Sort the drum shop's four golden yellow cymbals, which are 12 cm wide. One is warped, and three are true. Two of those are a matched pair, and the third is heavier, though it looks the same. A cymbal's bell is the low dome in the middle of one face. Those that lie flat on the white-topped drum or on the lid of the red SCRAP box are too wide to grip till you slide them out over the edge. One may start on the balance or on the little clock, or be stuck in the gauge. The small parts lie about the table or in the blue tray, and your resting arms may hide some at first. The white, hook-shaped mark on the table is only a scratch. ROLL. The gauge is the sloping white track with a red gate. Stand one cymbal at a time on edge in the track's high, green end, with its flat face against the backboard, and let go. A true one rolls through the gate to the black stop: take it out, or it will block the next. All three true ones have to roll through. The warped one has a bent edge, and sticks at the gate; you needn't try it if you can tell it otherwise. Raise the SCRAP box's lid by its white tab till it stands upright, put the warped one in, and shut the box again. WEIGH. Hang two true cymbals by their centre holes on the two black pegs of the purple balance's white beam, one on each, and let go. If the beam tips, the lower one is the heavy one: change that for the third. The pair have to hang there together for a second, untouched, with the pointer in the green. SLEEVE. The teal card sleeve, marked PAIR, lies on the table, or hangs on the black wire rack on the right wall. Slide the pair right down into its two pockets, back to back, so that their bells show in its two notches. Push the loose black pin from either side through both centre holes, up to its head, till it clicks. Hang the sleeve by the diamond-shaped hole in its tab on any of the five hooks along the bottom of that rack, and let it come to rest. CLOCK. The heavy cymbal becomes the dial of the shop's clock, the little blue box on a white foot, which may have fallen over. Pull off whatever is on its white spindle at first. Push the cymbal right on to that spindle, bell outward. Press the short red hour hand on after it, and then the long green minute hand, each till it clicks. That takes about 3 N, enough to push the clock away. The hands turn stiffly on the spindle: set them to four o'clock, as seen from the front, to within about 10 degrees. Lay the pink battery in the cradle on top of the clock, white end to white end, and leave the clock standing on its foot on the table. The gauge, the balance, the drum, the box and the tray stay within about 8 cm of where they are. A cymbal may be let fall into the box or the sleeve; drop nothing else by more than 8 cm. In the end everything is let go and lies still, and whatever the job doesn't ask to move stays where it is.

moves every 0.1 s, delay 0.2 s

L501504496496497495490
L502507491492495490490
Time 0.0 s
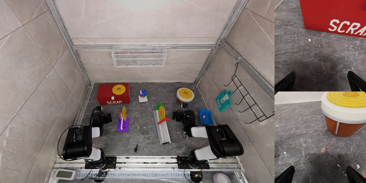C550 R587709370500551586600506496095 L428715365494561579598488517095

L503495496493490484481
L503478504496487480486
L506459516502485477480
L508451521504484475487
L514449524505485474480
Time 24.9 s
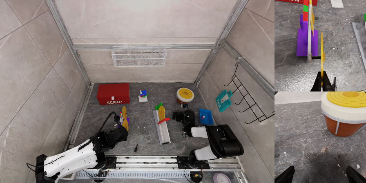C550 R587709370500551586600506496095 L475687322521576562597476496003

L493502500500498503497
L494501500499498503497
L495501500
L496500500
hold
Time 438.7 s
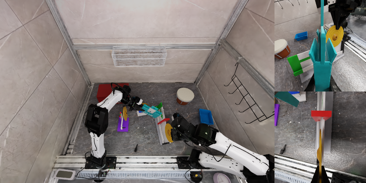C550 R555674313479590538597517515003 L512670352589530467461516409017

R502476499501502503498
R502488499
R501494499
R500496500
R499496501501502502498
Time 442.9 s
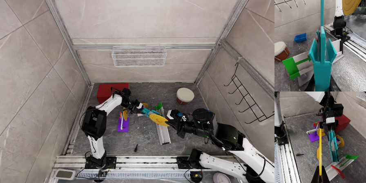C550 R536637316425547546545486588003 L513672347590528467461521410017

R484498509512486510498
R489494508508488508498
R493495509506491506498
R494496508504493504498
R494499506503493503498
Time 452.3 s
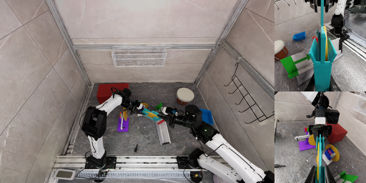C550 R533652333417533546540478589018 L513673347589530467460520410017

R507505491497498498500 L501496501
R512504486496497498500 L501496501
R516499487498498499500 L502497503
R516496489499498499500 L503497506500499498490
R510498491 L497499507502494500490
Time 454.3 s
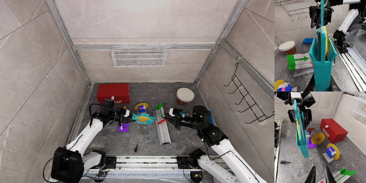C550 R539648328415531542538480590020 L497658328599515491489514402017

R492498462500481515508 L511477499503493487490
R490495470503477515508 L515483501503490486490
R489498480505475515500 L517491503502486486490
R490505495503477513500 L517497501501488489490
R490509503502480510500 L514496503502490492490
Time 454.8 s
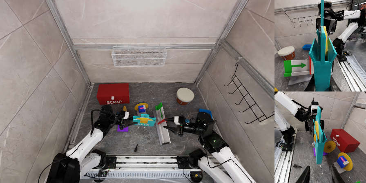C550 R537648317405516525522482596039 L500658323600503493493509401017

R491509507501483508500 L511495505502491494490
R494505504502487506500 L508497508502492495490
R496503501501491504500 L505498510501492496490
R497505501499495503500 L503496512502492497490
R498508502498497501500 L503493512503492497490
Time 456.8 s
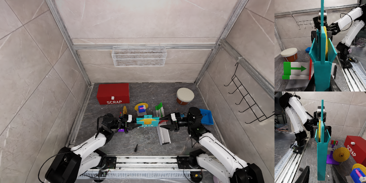C550 R533656322400505500499490599040 L505659322600496502502508400017

hold
hold
hold
hold
hold
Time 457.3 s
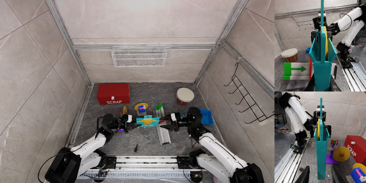C550 R533657322400506500499490600040 L505659322600496502502509400017

hold
hold
R499497501
R497495501502500501500
R493495503502501502500
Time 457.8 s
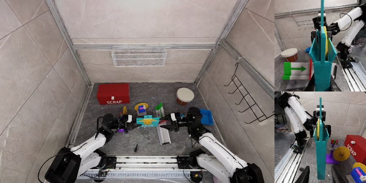C550 R533657322400506500500491600040 L505659322600496502502509400017

R489494505503502502500
R486496504
R486498503501501501500
R487498503
R491498503
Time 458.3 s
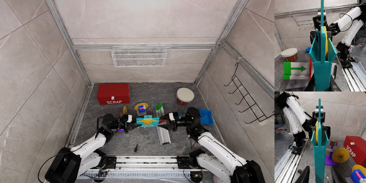C550 R530656323400505501500490599040 L505659322600496502502509400017

R492497502
R492497500501499501500
R491497498
R493497499
R494496500
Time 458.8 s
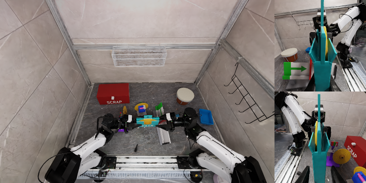C550 R527657323400506501500491600040 L505659322600496502502509400017

R494496500501499502500
R495495500
R497495500
R498495500
R498496500
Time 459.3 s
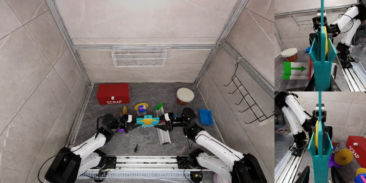C550 R525658322400506499499491600040 L505659322600496502502509400017

R498496500502499501460
R499497500502499501460
R499498500501500500483
R499497500501500500484
R499498500501500500484
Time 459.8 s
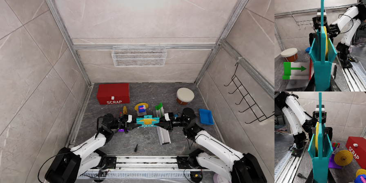C550 R525657322400505499499491600017 L505659322600496502502509400017

R499498500501500500484
R499498500
R499498500
R499498500
R499498500
R499498500
R499498500
R499498500
R499498500
R499498500
R499498500
R499498500
R499498500
R499498500
R499498500
R499498500 L500500500500500500531
R499498500 L500500500500500500531
R500498500 L500500500500500500525
R501497502
R501496501 L498502499499502500500
R501496501 L496502497498503500500
R501498501 L488502494499504500500
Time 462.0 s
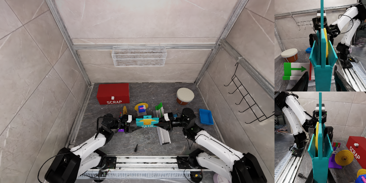C550 R524657322400506499498491600017 L505659322600495501502510400047

L481503493498504501500
L473504498498501501500
L471504501497499501500
L476510511493495502500
L482512518489492502500
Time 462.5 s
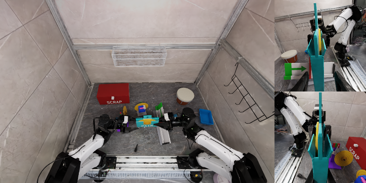C550 R524657322400505499498491600017 L498658321600495500501513401047

L484512529487488502500
L484512539484484503500
L486511538484485503500
L484507542485484502494
L481506545486482502494
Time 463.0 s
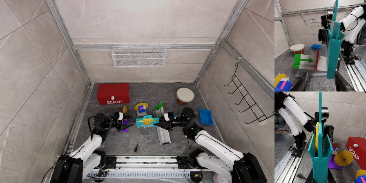C550 R524657322400505499498491600017 L491661330599498513513503401047

L480507543487482502500
L477507543487481503500
L475508544486480503500
L476509540487482503500
L473512539485481504495
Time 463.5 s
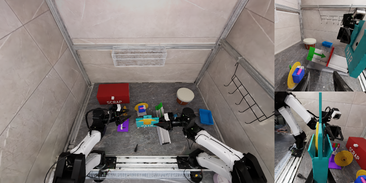C550 R524657322400505499498491600017 L485662344594503533533491406042

L470513539484481504495
L472512535486483504500
L469514534485482504500
L466517532483481504500
L471514527486484504500
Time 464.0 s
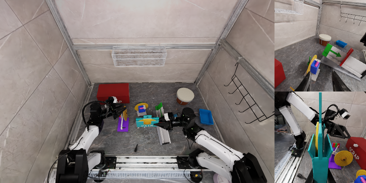C550 R524657322400505499499491600017 L476664357585512551552480417037

L468515526484483504500
L465517526481482505500
L460519526478480506493
L459520524476479506493
L463523516474481507494
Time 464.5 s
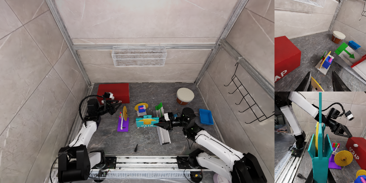C550 R524657322400505499499491600017 L464666367572526564570470435034

L465525511472482507500
L472524504470483507500
L477524499469485507500
L484522493468487507500
L490521488466488507500
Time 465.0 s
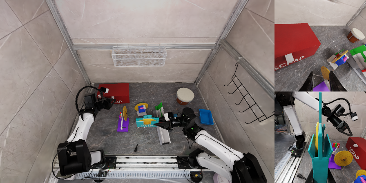C550 R524657322400505499499490600017 L454669373557547567582463457028

L501519482465490508495
L508518478465491508495
L514518475465493509500
L516518474465493509500
L517519474466494511500
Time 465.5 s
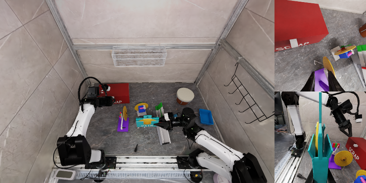C550 R524657322400505499499490600017 L456671371544574550590462478024

L517520473467494512500
L515523474468494513500
L512525476469493514500
L504521481476494511500
L500520484479494511500
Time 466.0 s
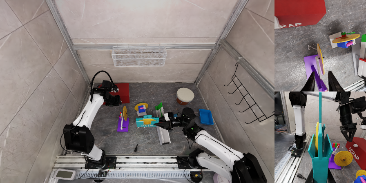C550 R524657322400505499499490600017 L468675366533591523594469490024

L498518486482494510500
L500517490483495510500
L500516490485496509500
L498514492488496507500
L496512493490496506500
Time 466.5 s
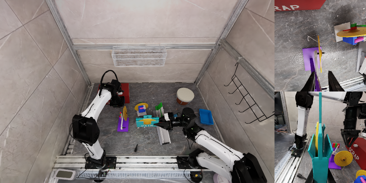C550 R524657322400505499499490600017 L471681364523597508597477497024

L497511495491497506500
L499511497491498505500
L500512497491498505500
L498510495492498505500
L496508493493498504500
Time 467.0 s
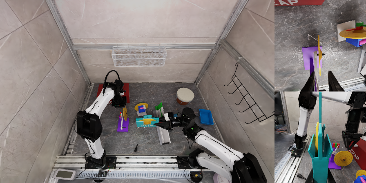C550 R524657322400505499499490600017 L472683365520598504598480499024

L495505493493498504500
L494505493494498503500
L494505493494498503500
L494506493494498503500
L495505494494498503500
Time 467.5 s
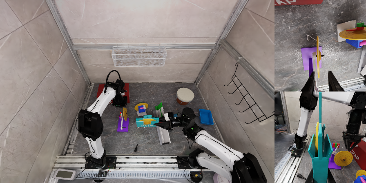C550 R524657322400505499499490600017 L473684365520598503598480500024

L496504496496499502500
L497501498
L498499499
hold
hold
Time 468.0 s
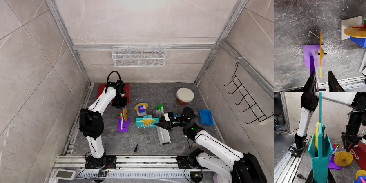C550 R524657322400505499499490600017 L472686363517598497599483502024

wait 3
L501500502501500500500
L501501504502499500500
L502505505
L502509506503499500500
L503515503
L503520500
L502518498500500501500
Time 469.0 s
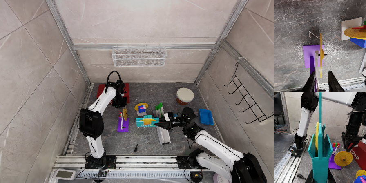C550 R524657322400505499499490600017 L472687364517599499599483502024

L503514498500500500500
L503509498
L503508497
L503505497
L503504498
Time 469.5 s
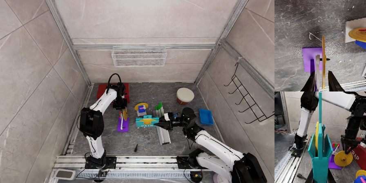C550 R524657322400505499499490600017 L472692363516599498599484503024

L503503498
L502503497
L502503497499501500476
L502502497499501500476
L501500499500500500492
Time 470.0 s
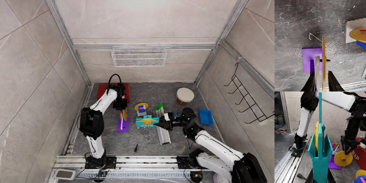C550 R524657322400505499499490600017 L472693363516599498599484503015

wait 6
L500500499
L502500499
L504499499500500498497
L507498500500500497497
L510498500500500495497
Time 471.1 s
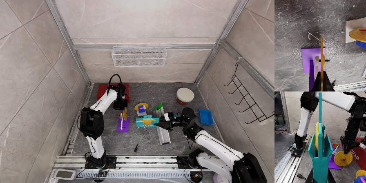C550 R524657322400505499499490600017 L472693363516599498599484503003

L514497500500500494497
L517496500500500493497
L519496499499501492497
L519496499499502492497
L517495497498501493497
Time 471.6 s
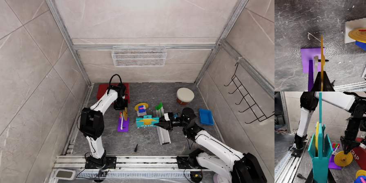C550 R524657322400505499499490600017 L473693363516599499599484504003

L516494494497501493497
L517488493496501493497
L518481493496501494497
L518475496497501494497
L516473498498501495497
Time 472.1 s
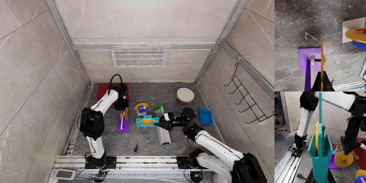C550 R524657322400505499499490600017 L475692363518598499598482503003

L511481499498500496497
L507489502499500497497
L505496502498500497497
L504497503
L505497504
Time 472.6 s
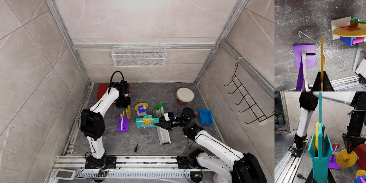C550 R524657322400505499499490600017 L479684362521598499598479502003

L505497505
L504497505
L504496505
L503497504
L501498502
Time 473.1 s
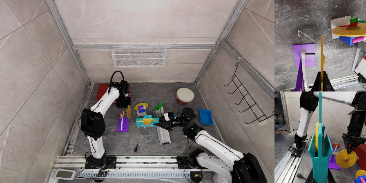C550 R524657322400505499499490600017 L480684363522598499598478502003

L500500500
hold
hold
hold
R499503508500506499490
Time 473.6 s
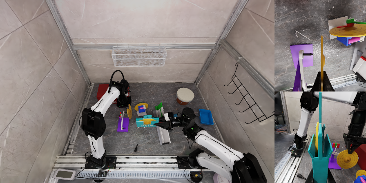C550 R524657322400505499499490600017 L481684363524597498597476502003

R499506517501513497490
R497508523503520496490
R496510526504526495490
R495513524504528494490
R496517524504530493490
R499523524503532493490
R501527523503534492490
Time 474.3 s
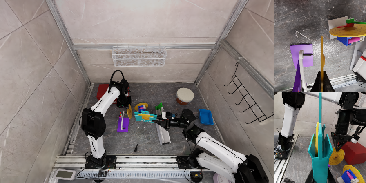C550 R521656329403507525523483596017 L481684363524597498597476502003

R503528521504535492490
R505525520505536493490
R508523519506536494490
R509521518507537496490
R511521516507537496490
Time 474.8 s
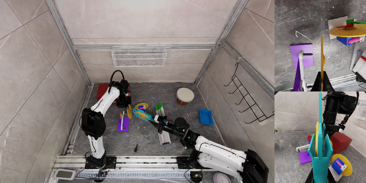C550 R518665331418515555551476583017 L481684363524597498597476502003

R512519513507536497490
R510517508507533498490
R507516504506530499490
R503517500505522501490
R500517498504515503490
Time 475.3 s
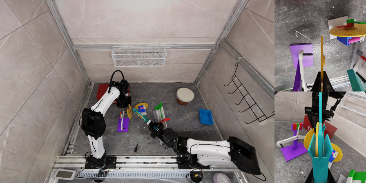C550 R515676331441518579571464561017 L481684363524597498597476502003

R501513499503511506490
R503514499502508507490
R505516498502506507490
R506520497501505506490
R505523494500503504490 L499494500501496500497
